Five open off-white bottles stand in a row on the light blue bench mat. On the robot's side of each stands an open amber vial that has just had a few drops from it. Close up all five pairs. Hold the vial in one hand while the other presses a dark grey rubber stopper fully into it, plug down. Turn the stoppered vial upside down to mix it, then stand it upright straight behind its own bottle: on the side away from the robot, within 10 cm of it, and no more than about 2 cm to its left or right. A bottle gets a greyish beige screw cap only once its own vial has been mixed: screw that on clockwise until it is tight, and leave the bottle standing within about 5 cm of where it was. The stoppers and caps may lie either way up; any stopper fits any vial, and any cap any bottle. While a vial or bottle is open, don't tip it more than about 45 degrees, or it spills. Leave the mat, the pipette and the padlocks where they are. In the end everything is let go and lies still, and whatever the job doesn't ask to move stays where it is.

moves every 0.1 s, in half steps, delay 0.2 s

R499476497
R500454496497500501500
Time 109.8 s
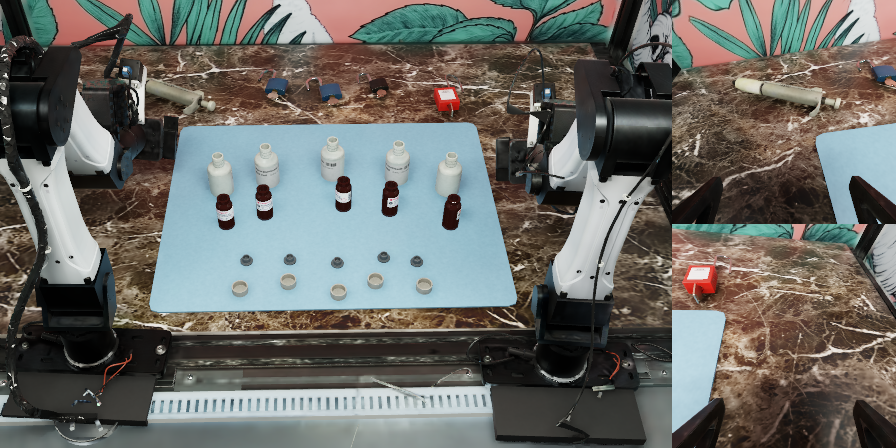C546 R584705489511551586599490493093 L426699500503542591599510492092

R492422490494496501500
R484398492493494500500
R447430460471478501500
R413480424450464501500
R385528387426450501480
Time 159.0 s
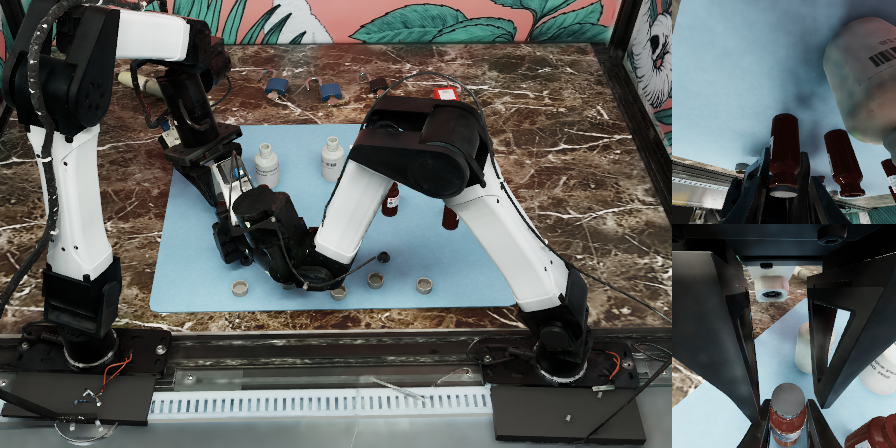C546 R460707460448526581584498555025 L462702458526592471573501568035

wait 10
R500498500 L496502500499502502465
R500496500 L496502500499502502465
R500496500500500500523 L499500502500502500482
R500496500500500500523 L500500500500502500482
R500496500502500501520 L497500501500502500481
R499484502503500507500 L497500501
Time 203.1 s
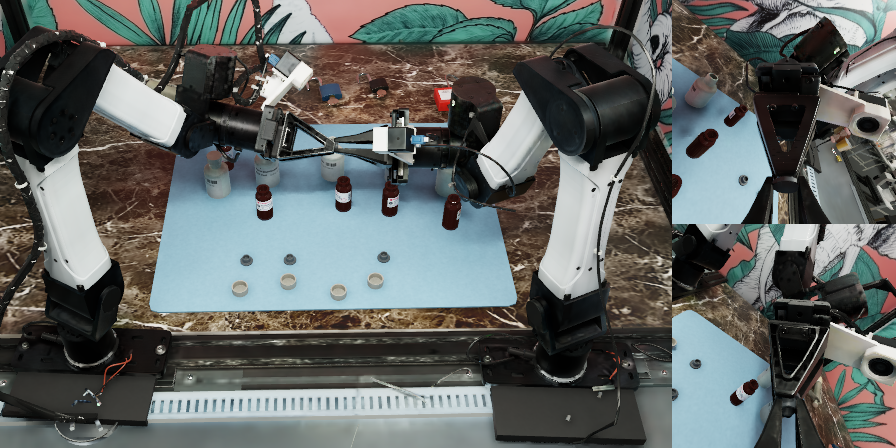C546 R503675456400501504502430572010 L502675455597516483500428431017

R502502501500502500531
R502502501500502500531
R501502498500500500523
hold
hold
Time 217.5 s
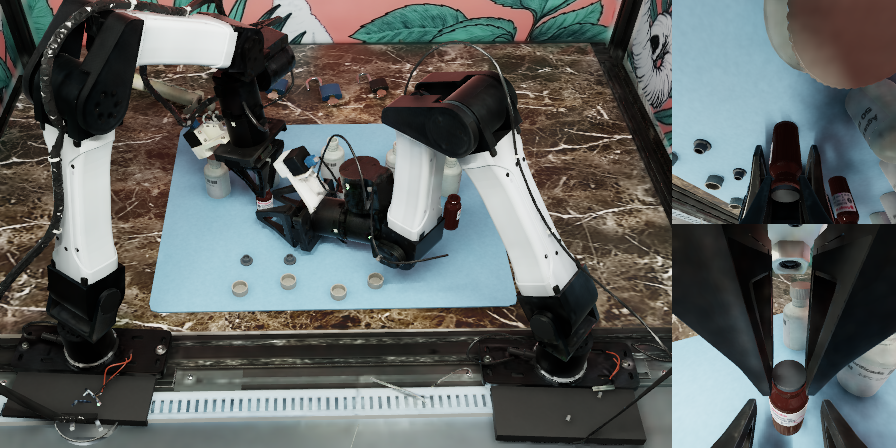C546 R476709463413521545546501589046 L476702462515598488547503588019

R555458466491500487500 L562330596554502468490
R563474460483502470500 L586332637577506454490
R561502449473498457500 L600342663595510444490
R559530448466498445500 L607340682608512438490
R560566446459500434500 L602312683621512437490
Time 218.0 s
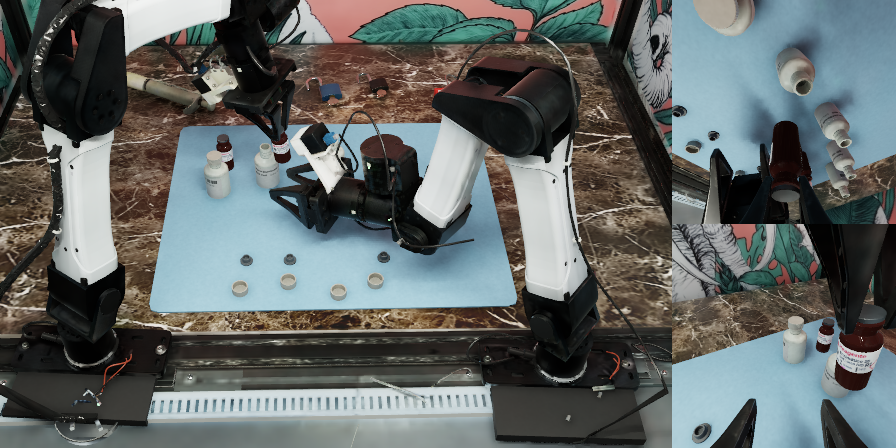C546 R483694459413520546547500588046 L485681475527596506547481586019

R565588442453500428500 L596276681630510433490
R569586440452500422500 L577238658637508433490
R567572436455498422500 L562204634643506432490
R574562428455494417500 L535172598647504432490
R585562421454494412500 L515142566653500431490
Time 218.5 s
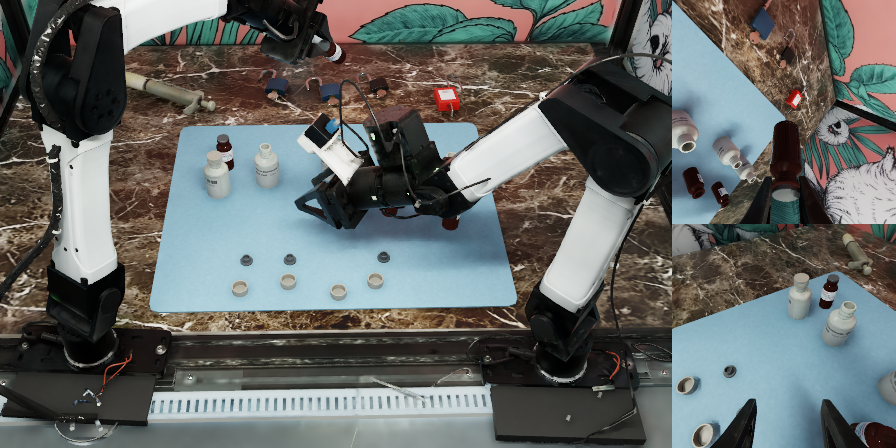C546 R493695452425553540547502588046 L501662503556566551537426556019

R601562412451492402500 L485124519657496431490
R613558404450490395500 L461110480660494431490
R610554404452486396500 L429116429661490429490
R608556408453486399500 L404124390661486429490
R602566418459486412500 L383158348655482430490
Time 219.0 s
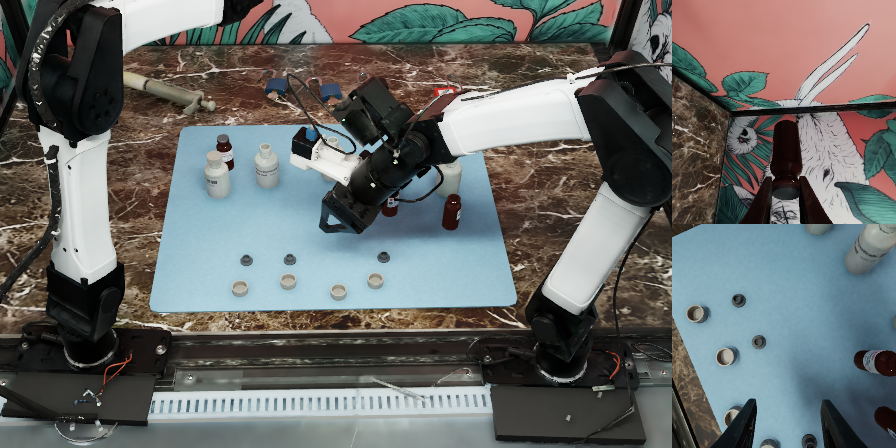C546 R502697441456587522545500590046 L507624518568501574510401492019

R593570429465488424500 L368186317653480431490
R575564446475492446500 L363238305638480436490
R554552463483494463500 L361278301625478442490
R537532476491496477500 L377326320604480452490
R533526478491496480500 L393358340585482459490
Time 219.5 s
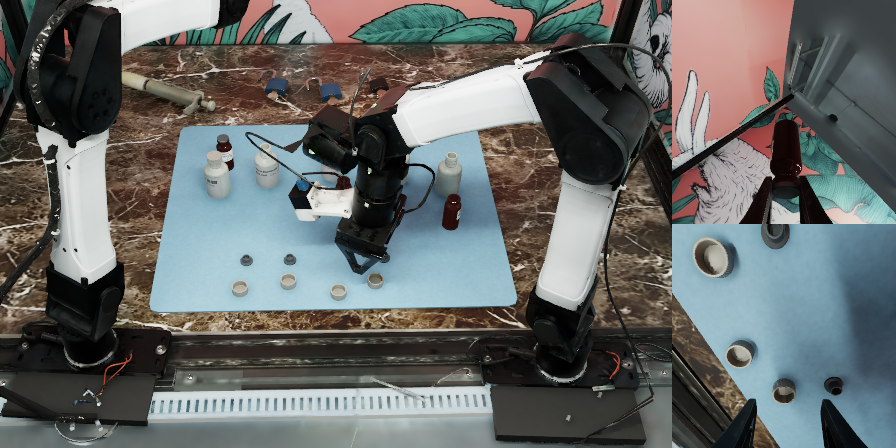C546 R513707431492600503539500592046 L496583506553434554486431429019

R530524479490496482500 L410384362569486466490
R528522478490496482500 L421400379559490471490
R528522478490496482500 L432414398547492475490
R528522478490496482500 L442424411538494481490
R526520481491496485500 L451432424531496484490
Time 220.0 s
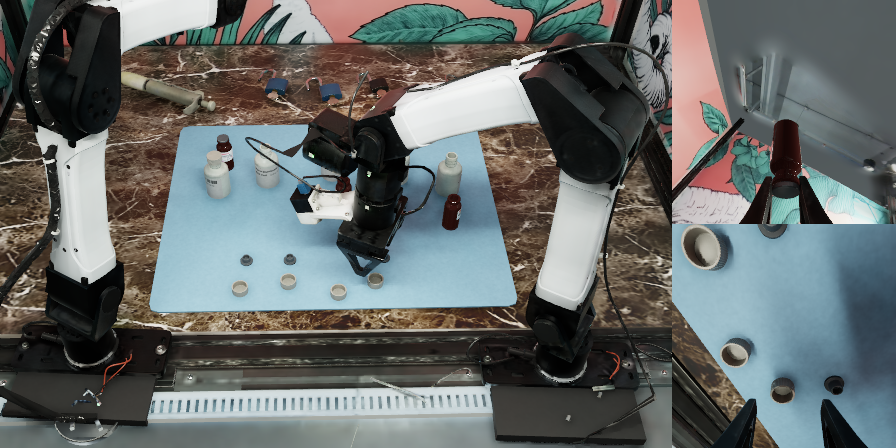C546 R514708431494600503539499592046 L486570492538413531483460410019

R521512485493498489500 L457434430527496487490
R514504490495498492500 L457436433526496486490
R508500495 L459436434525496487490
R504500498 L463442439522498488490
L472458451517498492490
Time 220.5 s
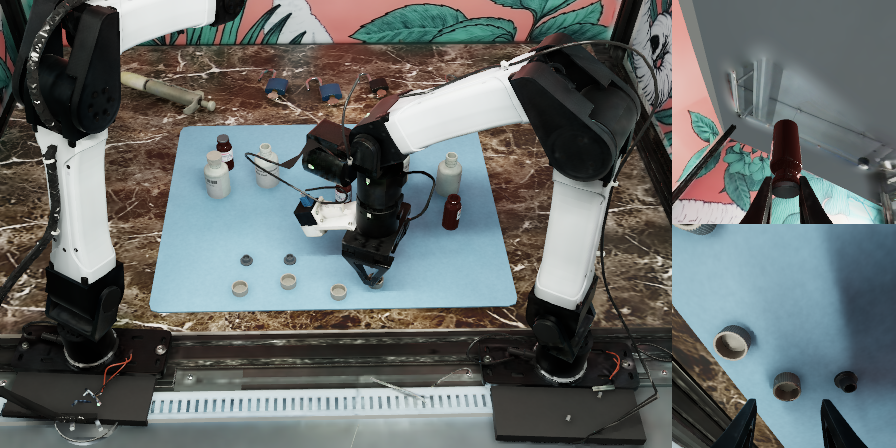C546 R517710429501600499537500593046 L483567489535410526483466407019

L486480474509498496490
hold
L512516522493500503490
L516518527491502504490
L514518526492502505490
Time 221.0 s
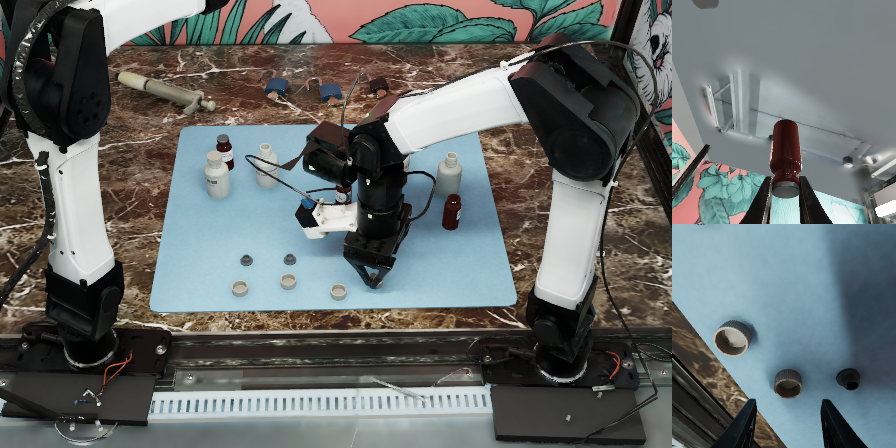C546 R517710428502600499537500593046 L477558478528405514483481403019

L516518524492502505490
L514516523492502505490
L513514520493502503490
L509510513
L502504504
hold
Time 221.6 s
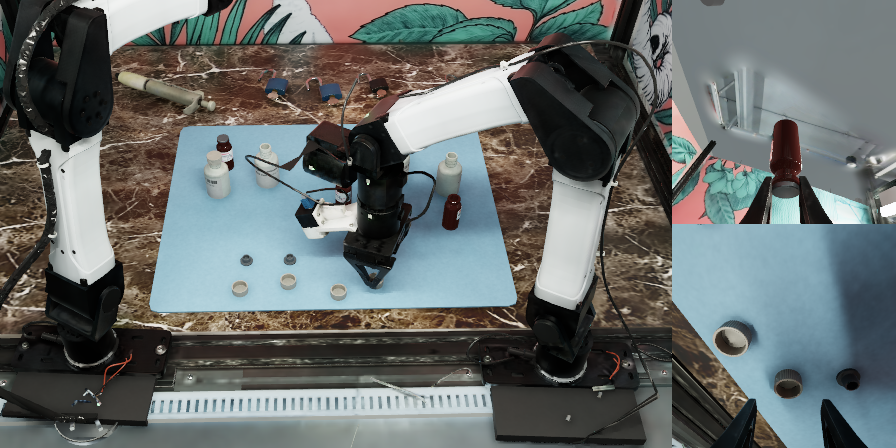C546 R517711428502600499537500593046 L479560481530406517483477404019

L499498494
L497498493
L498498496
L499498494
L498498496
L498498496
L498498496
L498498496
L498498496
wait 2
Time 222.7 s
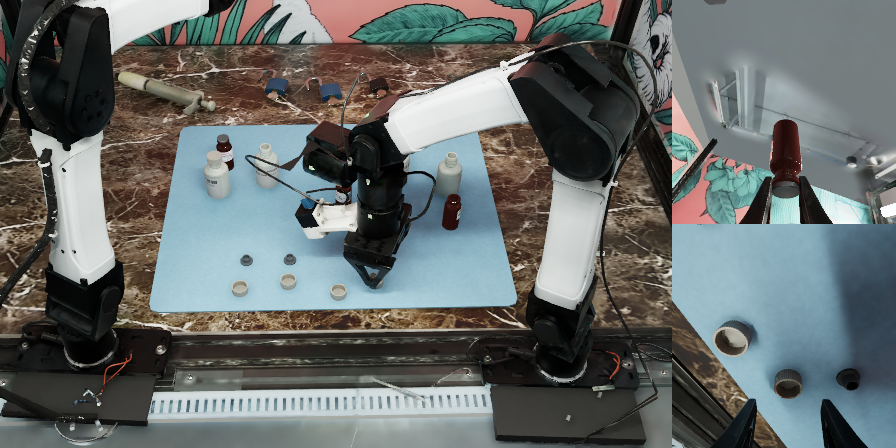C546 R517711428502600499537500593046 L479560482530406517483477404019

hold
R498512499 L514514530484502506490
R500524500 L530530561470502514490
R500532500 L554556610447506523490
R505534496 L572580648430510529490
R505526496 L582614680412512534490
R505514496 L586640697400512538490
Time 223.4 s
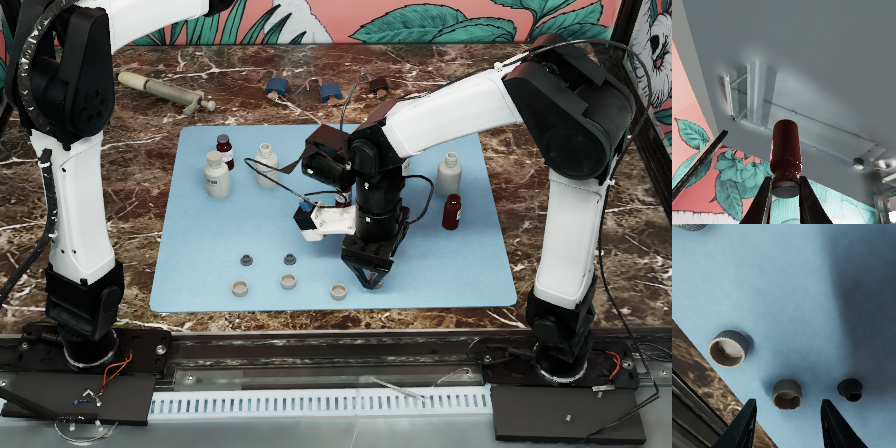C546 R517713429501600499537500593046 L483563488536411527482465408019

R505508496 L576668690393510539490
R506508494 L566682672392508536490
R509508494 L548698641390504532490
R509508494 L536710620390502532490
R508506495 L517726589385498532490
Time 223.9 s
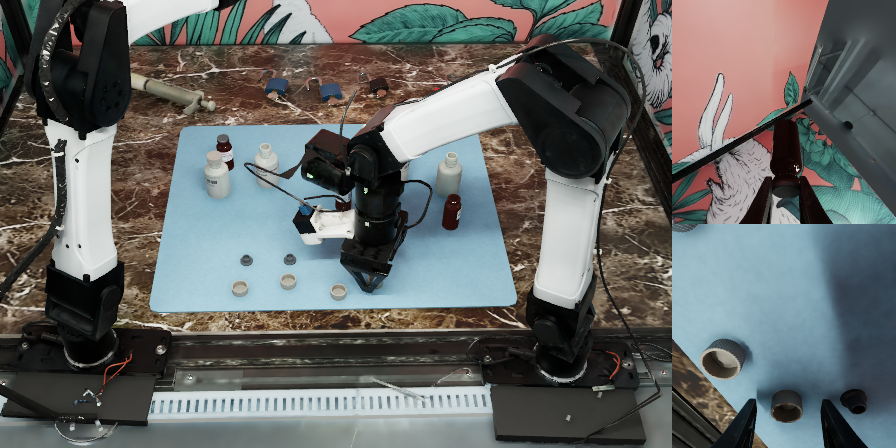C546 R516715429500600500537500593046 L499592521558454568491414449019

R504502498 L503732566385494532490
L482738529383490532490
L468740501383488532490
L447734460379482534490
L432726431375480537490
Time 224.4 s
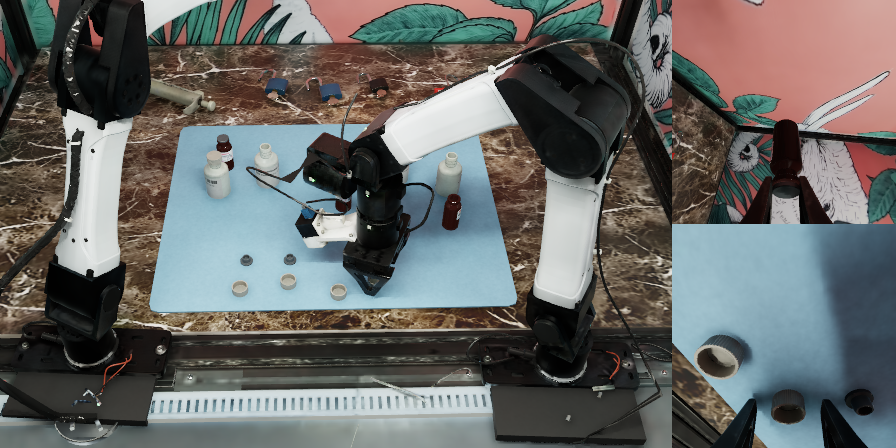C546 R517715429501600499537500593046 L502636534560524576512403521019

L416706390373476540490
L404688361371472543490
L400652344378472543490
L401618342388472543490
L420596371413476533490
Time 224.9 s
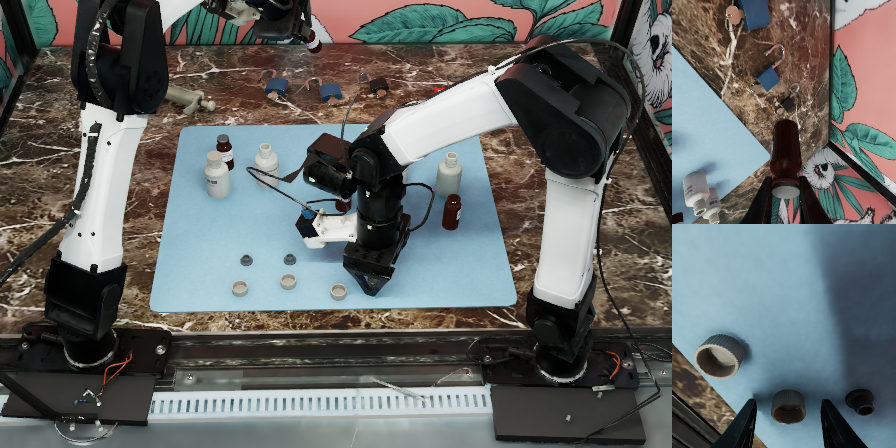C546 R517716428501600499537500593046 L491674520540583540524449583019

L436586400433480527490
L453586425452486519490
L462596436462492516490
L472590451471494512490
L482568472483496508490
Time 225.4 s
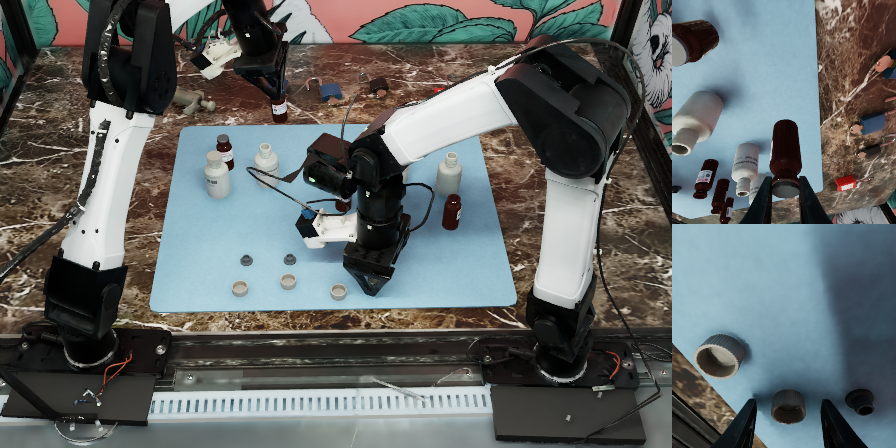C546 R517716428501600499537500593046 L480690503522597505518491598019

L490538489492496505490
L493524493493498503490
L490518489493498503490
L490516486491498504490
L488516485491498504490
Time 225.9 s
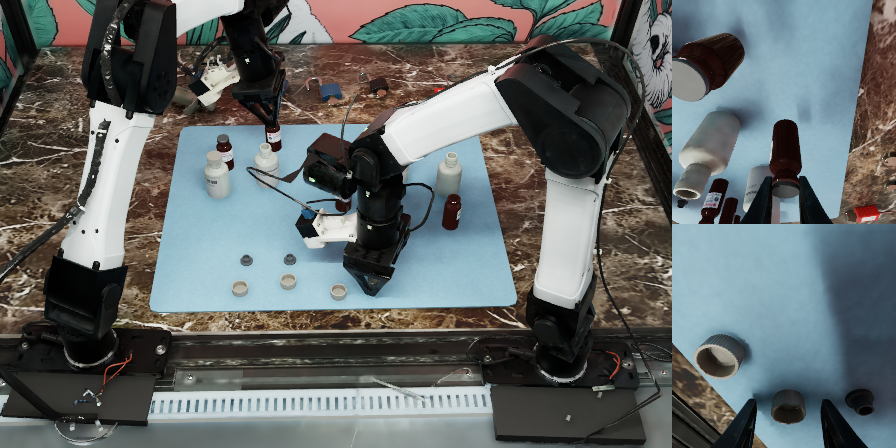C546 R517716428501600499537500593046 L478698500520598499517498599019

L486516484490498505490
L488514485490498505490
L491514485491498504490
L492512486492500505490
L495506490
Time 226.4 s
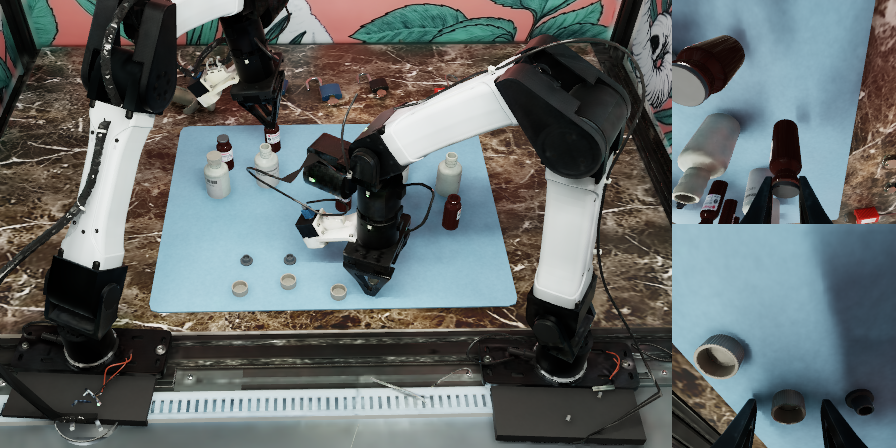C546 R517716428501600499537500593046 L478699500519598498516499599019

L496502495
hold
hold
hold
hold
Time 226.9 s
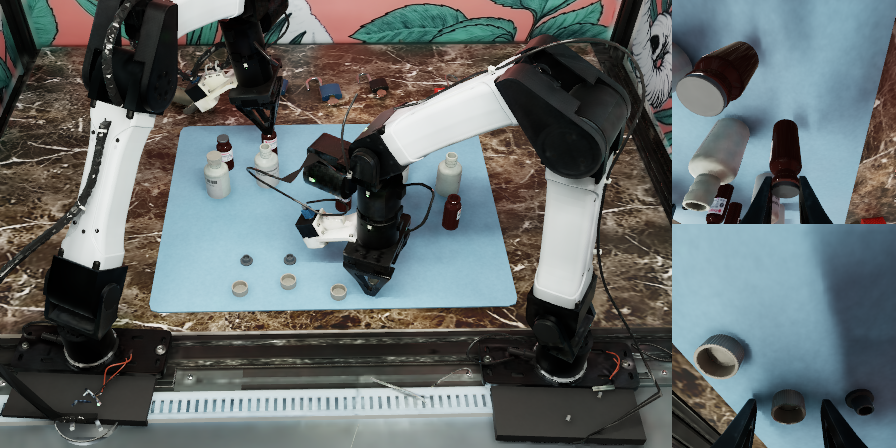C546 R517716428501600499537500593046 L477701498518598495516502599019

R500500500500500500460 L501502503
R500500500500500500460 L500506500
R480470502500500514475 L500508500
R460442503499500528480 L498510499
R452416519504494557480 L501508503
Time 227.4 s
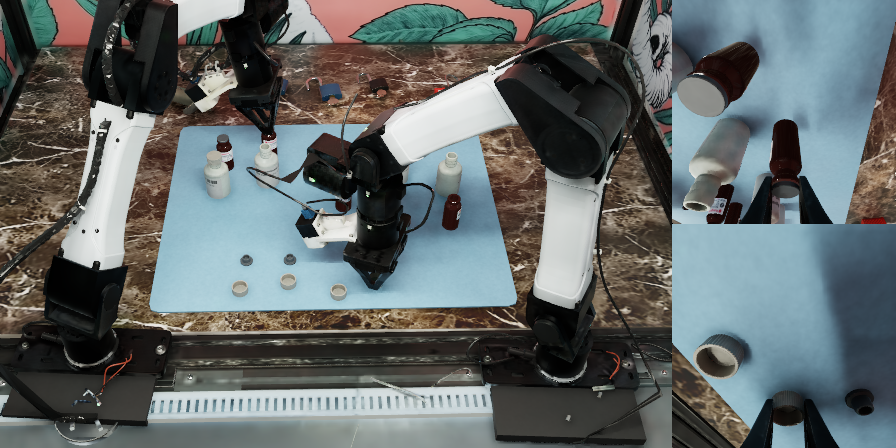C546 R517716429501600499537500593022 L477701498518598495516502599019

R449400532508488581480 L501506506
R456400548516480598490 L503506507
R459408550522472604490 L503506507
R454408554534462607490 L503506507504500498518
R449398558549456609490 L503504507504500498518
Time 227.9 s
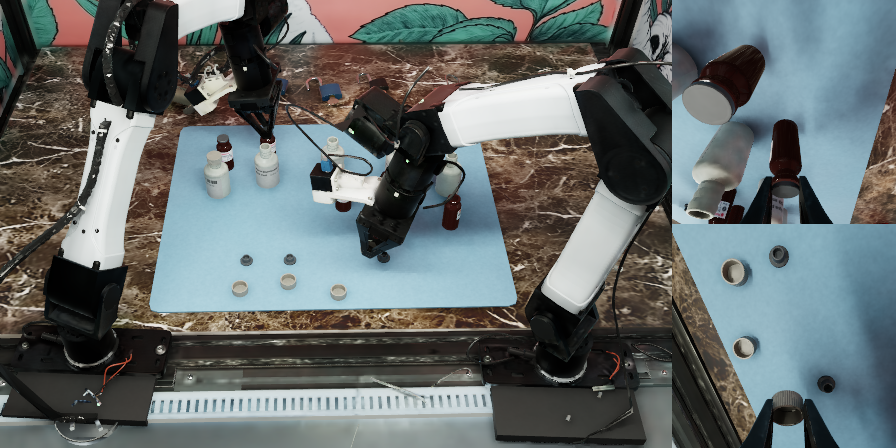C546 R515702433465594504535509593022 L476702497517598493516504599019

R449388558570450606490 L517472522515502488515
R455382557585448601490 L531432536523502479500
R462380552596446592490 L538402526540518464500
R468378546604448582490 L543374511555534450500
R473382539607450570490 L543366485572552439506
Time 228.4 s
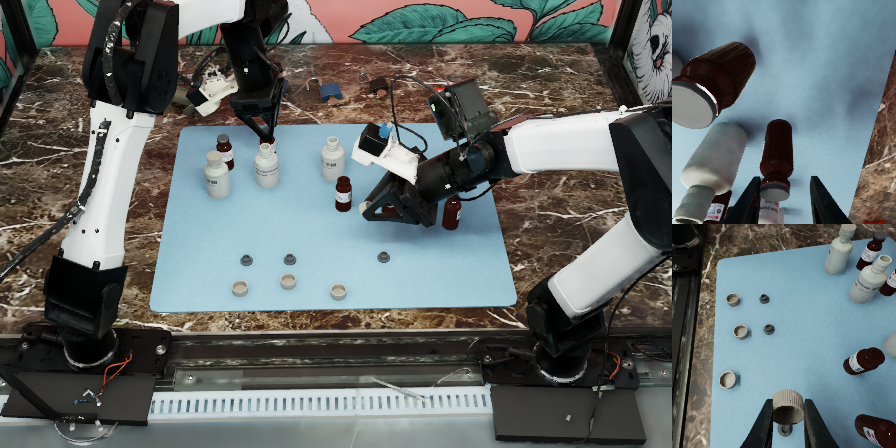C546 R513692444420558514516498599022 L478702498520598496516500599035

R478392531608454561490 L548366476584562435506
R483404530602460553490 L555384469594570434515
R486418529595468544490 L562398466600576436512
R473436521575472535490 L562404461609580436518
R459452512557474529490 L563398460616580436513
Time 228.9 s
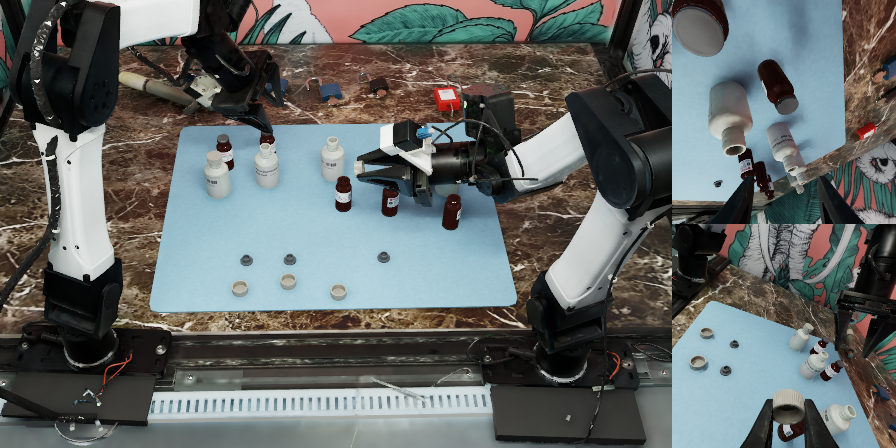C546 R511682453403519514504453588022 L480688488550585517537462585049

R454456506541480521490 L561390456625580437513
R453452503531486515490 L559384452631578439507
R468452501525492513490 L555382447636576442505
R481464504518496509490 L549384441640574444500
R490474508512500507490 L545386436640570447500
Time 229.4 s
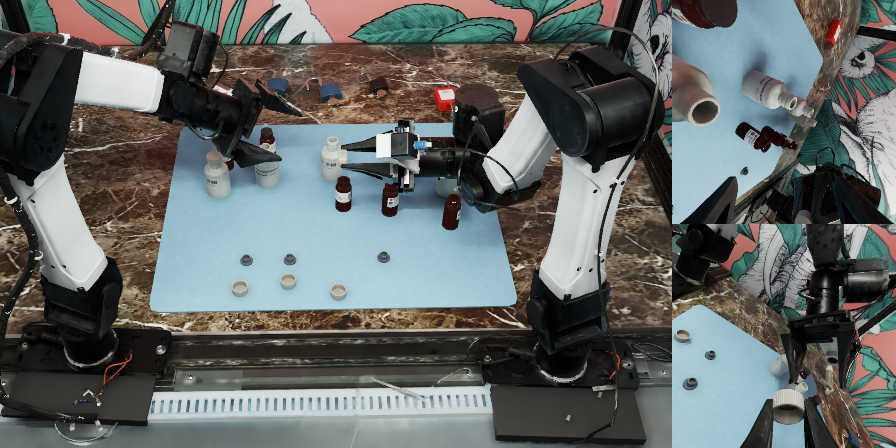C546 R505679455400505505501435576022 L487685473582552523543416533070

R490478508508500505490 L541390431642566448500
R490480508508498505490 L541406436632558453500
R491480506507498504490 L540428440620550460500
R493484507507500504490 L551448442596542468500
R496490502 L560458446576536473500
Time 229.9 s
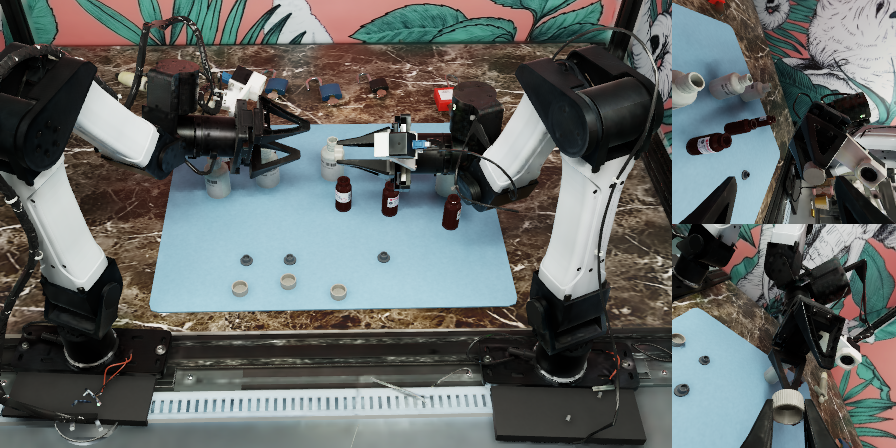C546 R503677455400503504501432573022 L492679463598517512520409465071

R499496502 L555460462559526478500
L546464477544516483500
L529458492536508485479
L520454498530506486479
L514456504527504487487
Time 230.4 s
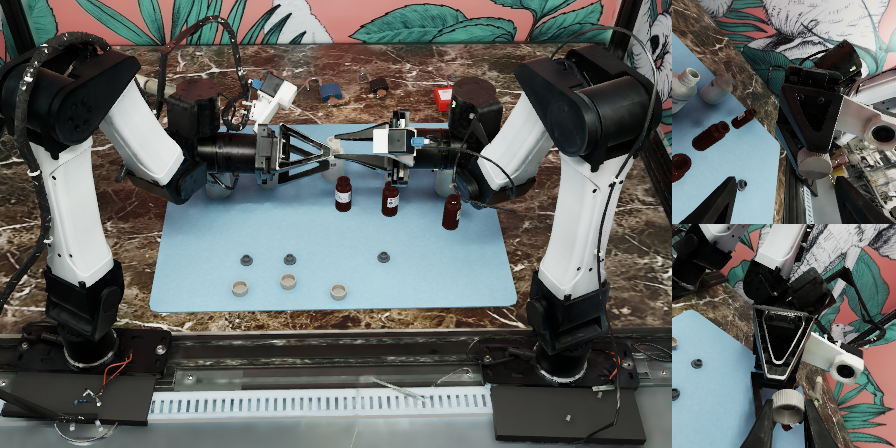C546 R503675455400501504502430571022 L501680455600508498505420440067

L513458506525502487500
L511460505525502487500
L511460505524502489500
L510464504521502490500
L506476502514502492500
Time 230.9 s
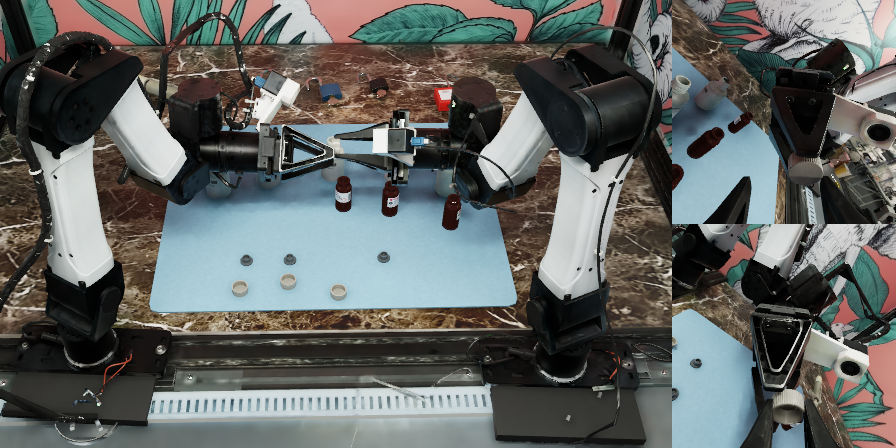C546 R503675455400501504502430571022 L502679455600505497502423436050

L503486499508500495500
L501494498
hold
hold
hold
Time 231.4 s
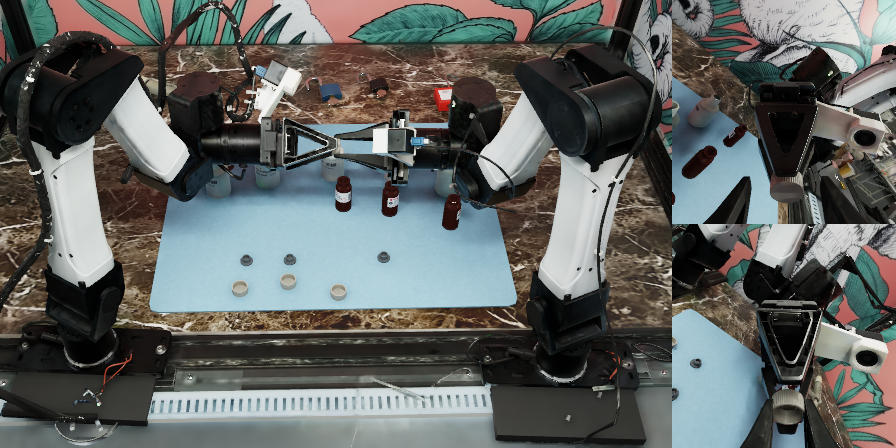C546 R503675455400501504502430571022 L503675455600502497499428430050

L500500500499500502460
L500500500499500502460
L500502500497500501468
L500502500497500501479
L500502500497500501479
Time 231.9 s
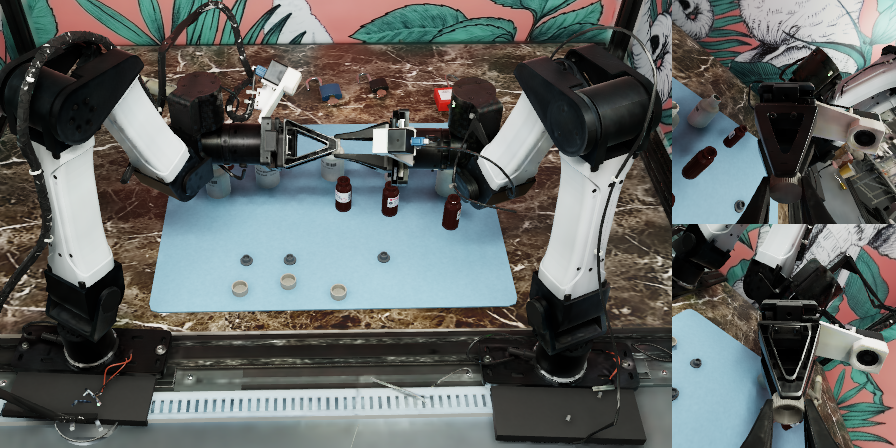C546 R503675455400501504502430571022 L503675455600502497499428430022

L500502500497500501479
R500500500498500499520
R500500500498500499520
R500500500500500500516
hold
hold
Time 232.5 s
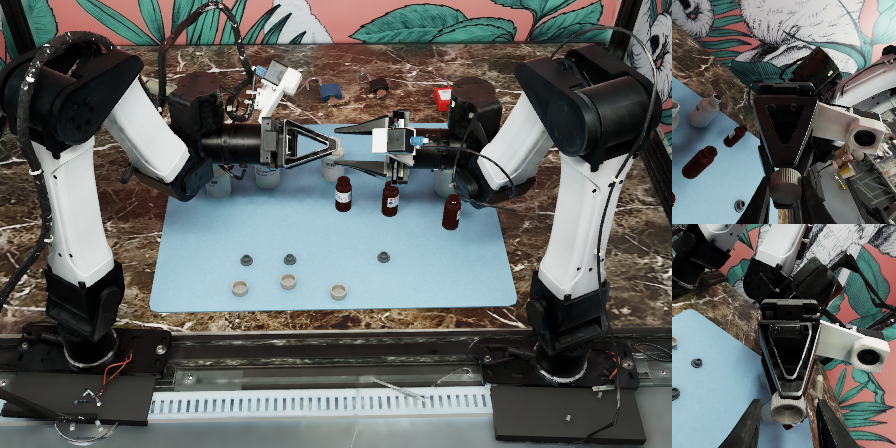C546 R503675456400501504502431572040 L503675455600502497499428430022

hold
L476504504493496503490
L451508509486494508490
R502512508476506497500 L445514515466482516490
R505526515452514491500 L447518521449472524490
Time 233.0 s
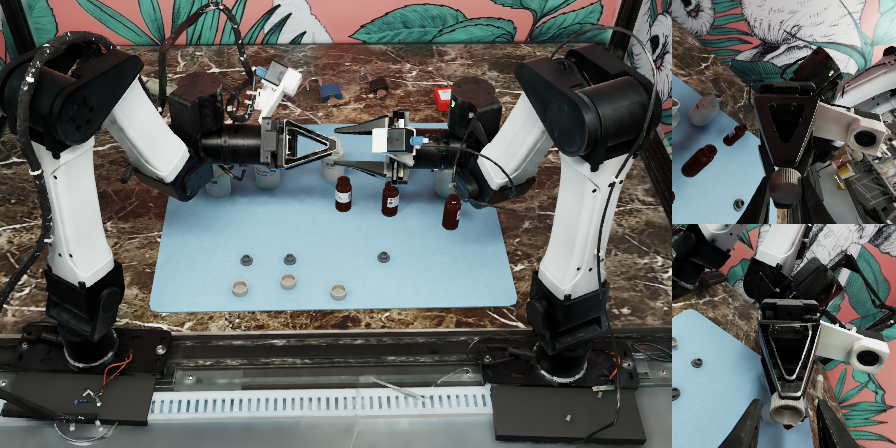C546 R503675456400502504502431572040 L502675456600502497500427432022

R510544525417524485530 L458526521432466533490
R513554532392534479530 L462542530418458540490
R513550532391536481516 L459552543409448546490
R511548531398534482500 L458554547404444550490
R510542521419528486500 L452558545404438555490
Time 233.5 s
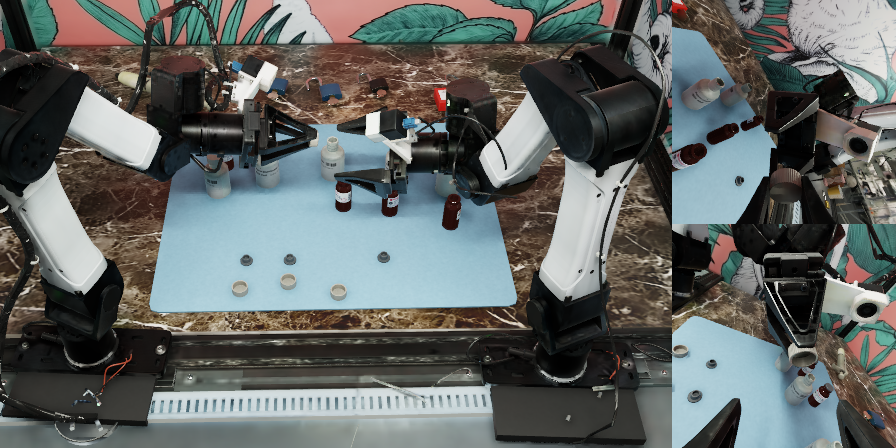C546 R504680459402511513508459591069 L495674460598518512522412458022

R509536513436522488500 L448562541403436559490
R507520504459514493500 L441564534407434564490
R504506500478508498500 L439568530408432570490
R501496498490502501500 L437576521411434576490
R499490497 L432578514415434581490
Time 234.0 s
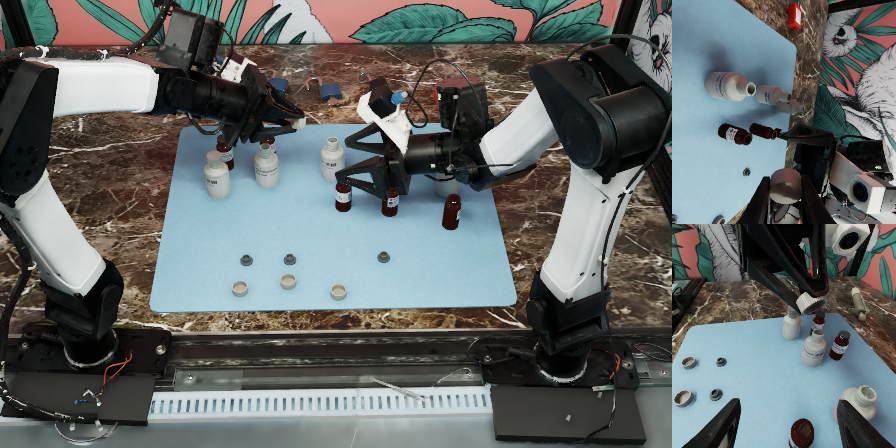C546 R505688463406527521521498598069 L489676472578556528553417516022

R499488497 L423574506422436586490
R499488497 L417568500427438589490
R498488499 L421560497435444584490
R498490499 L425552495442450580490
R498494499 L435550487452460564490
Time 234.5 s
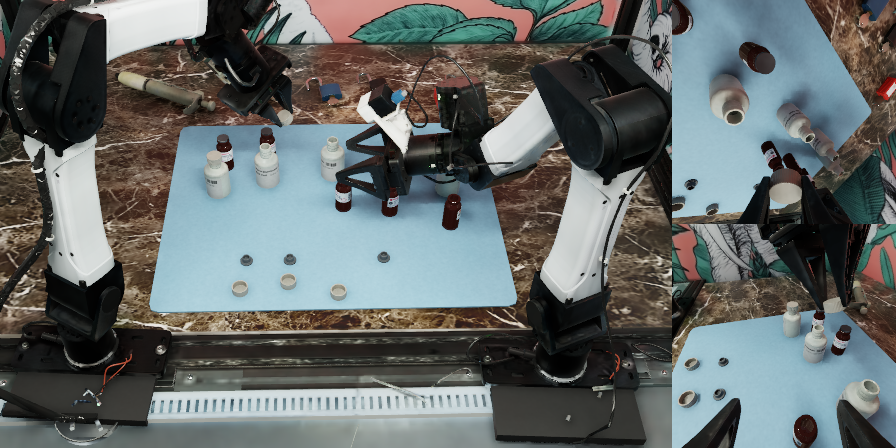C546 R505688463406528521522502597069 L484683482536591518565461566022

L444548484461466554490
L452548472468478539490
L460546470477486528490
L468534468483492520490
L473526471486494515490
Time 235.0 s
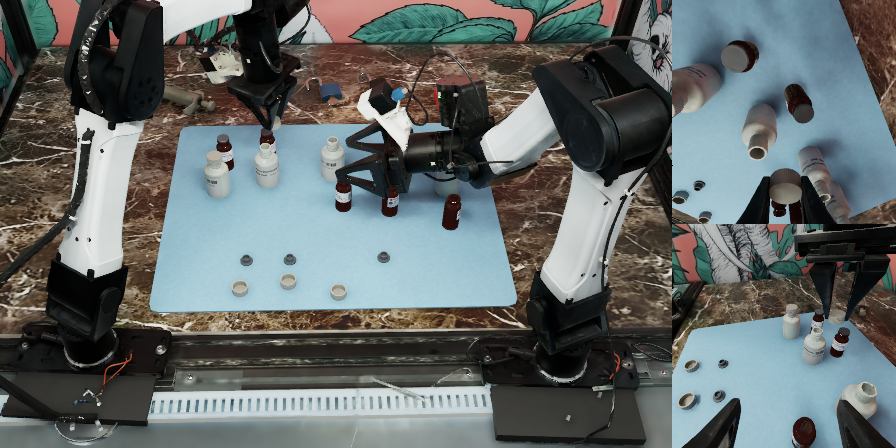C546 R505687463406527521523501597069 L479690487507600505556492583022

L476524471484496514490
L478524472485498512490
L478524472485498512490
L478524472485498512490
L481520474486498510490
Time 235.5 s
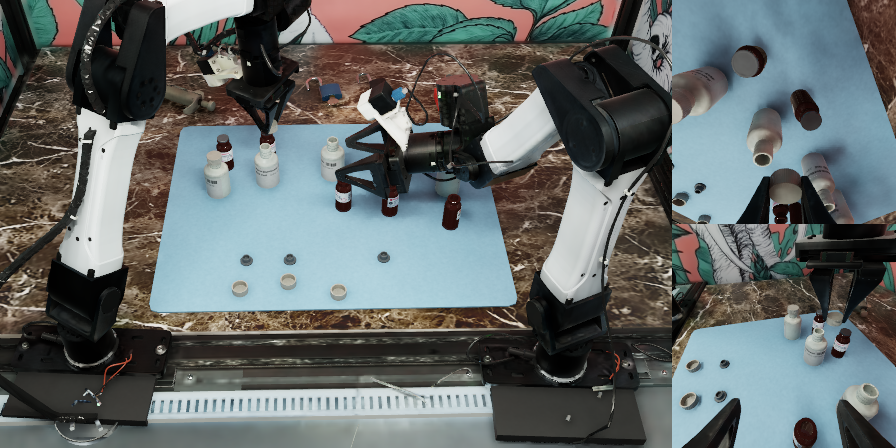C546 R505687463406527521522501598069 L478691487504600505554494584022

L486514481489498507490
L491510487492500505490
L494506494
L497504498
hold
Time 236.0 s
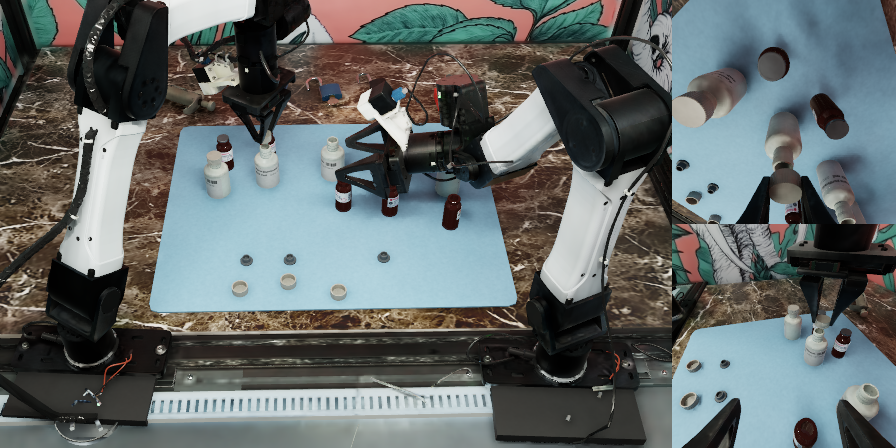C546 R505687463406527521522502598069 L475693484500600499554501584022

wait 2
L503502502
L504506500
L504508500
L506510502
L507512504
L508512505
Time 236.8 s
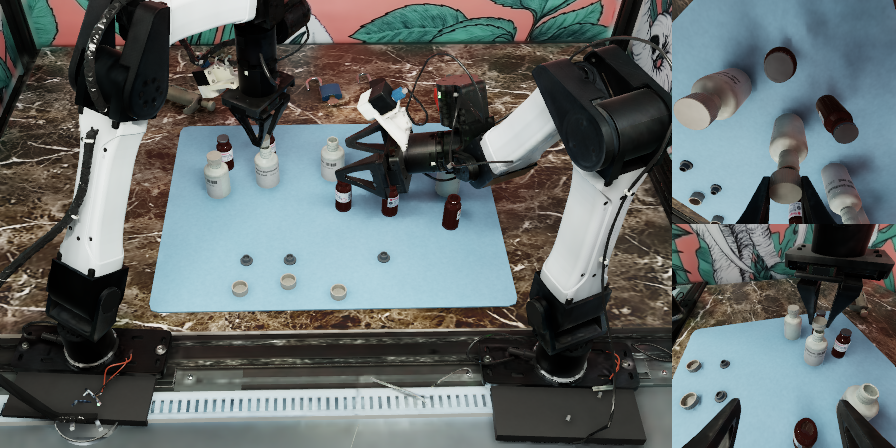C546 R505687463406527521522502598069 L475694483498600497554503584022

L509514508
L509512508
L507514504
L504518500499500502490
L503512499500500500490
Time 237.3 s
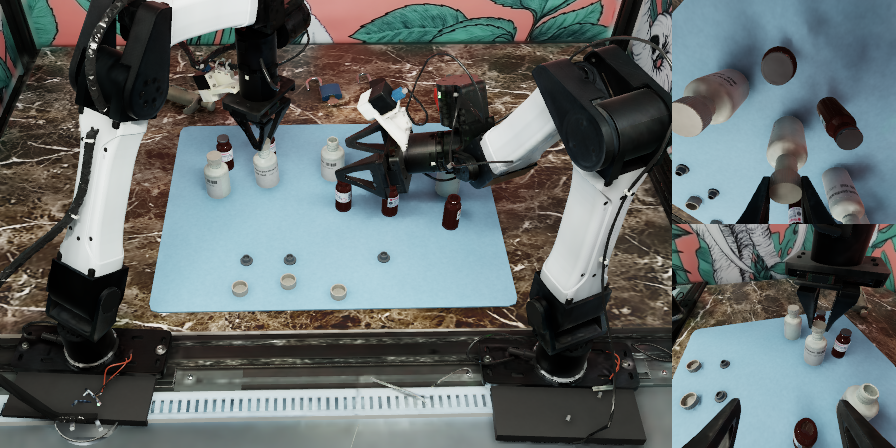C546 R505687463406527521522502598069 L475696483499600498554503584022

L501506503
L501506503
L501506503
L501506503
L501506503
L501506503
L501506503
L501506503
L501506503
L501506503
L501506503
L499506502
L502504501
L502504501
L499516497499532502490
L496528495493566503490
L495536492493594503490
L494542491491610504490
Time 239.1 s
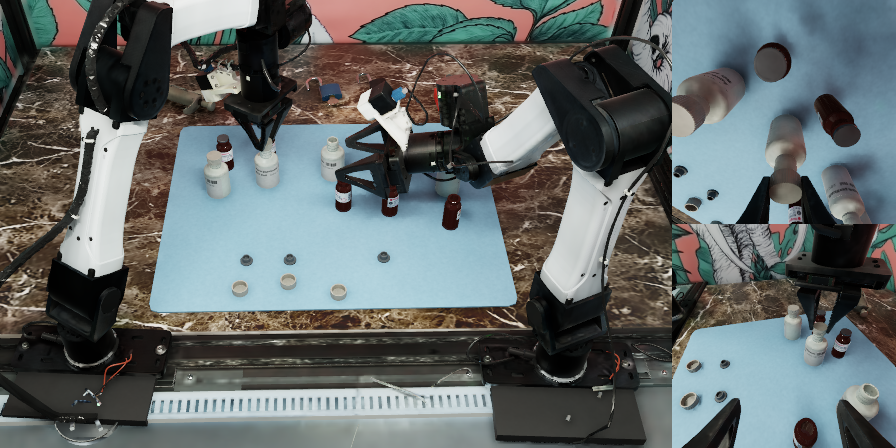C546 R505687463406527521522501598069 L476696483499600498558502581022

L494544491491616504490
L492544490491618504490
L495542490491620504490
L493542489489622502490
L493542489488624504490
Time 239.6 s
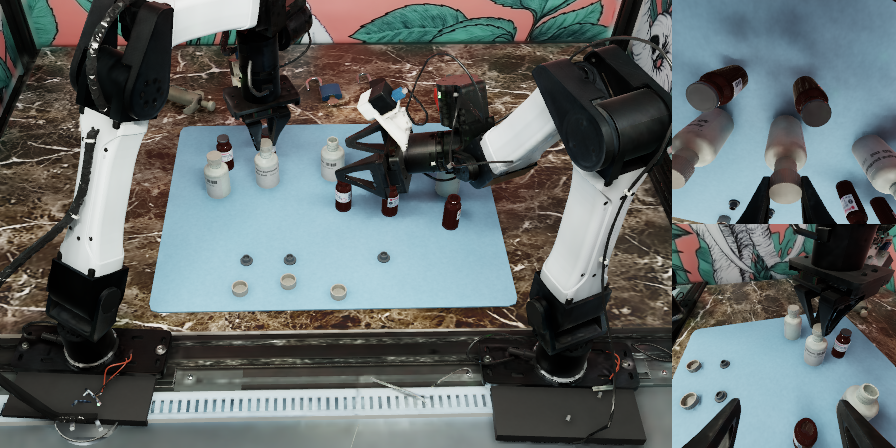C546 R505687463406527521522501598069 L476697483499600498595501532022

L494542487488626504490
L493538489491626504490
L495536490491626504490
L495536490491626504490
L495536490491628504490
